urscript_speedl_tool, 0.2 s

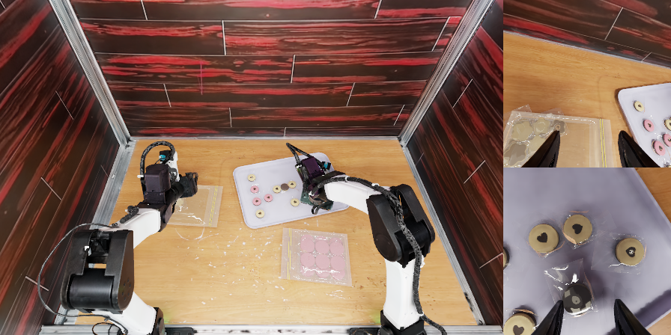R 225 867 555, 19 89 42, 94 -4 -35, 46. L -206 760 570, 21 48 85, 95 -31 -6, 53. Camera 899, 0 78 63, 100 0 0

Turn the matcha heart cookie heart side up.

speedl(in_tool([-0.020, -0.004, 0.041, 0.03, 0.02, 0.00]), a=5) # right
rq_move(122) # right
speedl(in_tool([0.000, 0.000, 0.000, 0.00, 0.00, 0.00]), a=5) # left
rq_move(101) # left
